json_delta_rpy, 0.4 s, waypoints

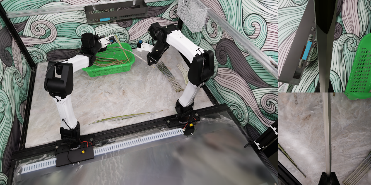R 274 -179 234, 24 28 -93, 74 -68 -1, 6. L 501 47 302, 87 -49 -7, -25 -31 -92, 2. Camera -509 94 929, 63 -17 -75, -26 -97 0

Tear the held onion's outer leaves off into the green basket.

{"right": {"position": {"x": 0.5, "y": -19.4, "z": -20.1}, "rotation": {"roll": 0.0, "pitch": -0.5, "yaw": 0.7}, "grip": 0.04}, "left": {"position": {"x": 31.9, "y": 2.6, "z": 40.6}, "rotation": {"roll": 18.8, "pitch": -12.4, "yaw": -1.2}, "grip": 0.01}}
